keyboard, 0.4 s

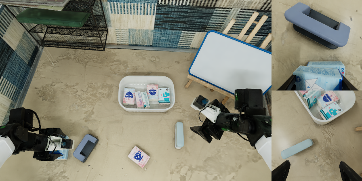R 231 628 178, -47 82 33, 57 0 82, 91. L -301 716 97, 37 93 5, -5 7 -100, 64. Camera 762, -1 91 42, 100 1 0

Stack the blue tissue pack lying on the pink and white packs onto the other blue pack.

L> x41
